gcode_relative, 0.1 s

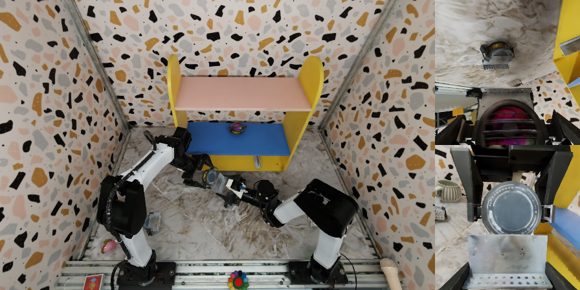R 289 35 138, 44 89 -8, 87 -40 29, 75. L 309 94 172, -7 -68 -73, 88 -38 26, 86. Camera -116 65 880, 64 -1 -77, -1 -100 1

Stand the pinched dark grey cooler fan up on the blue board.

T1 G91 G1 X0.4 Y-0.3 Z0.0 A0.0 B0.0 C0.0 S68.5
T2 G91 G1 X4.1 Y4.6 Z3.8 A1.8 B-2.0 C-0.5 S79.5
